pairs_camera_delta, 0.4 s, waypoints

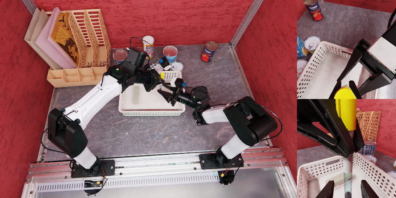R 65 -53 798, -88 -41 23, 47 -79 39, 35. L 58 -85 743, 73 4 68, 35 84 -42, 12. Camera 853, -1 -46 -89

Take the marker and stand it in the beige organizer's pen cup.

R: position x=+38 y=+21 z=-10 rotation rx=-7.6 ry=+1.5 rz=+1.3 grip=-1 | L: position x=-31 y=-7 z=-25 rotation rx=+0.0 ry=-1.0 rz=-1.8 grip=-12
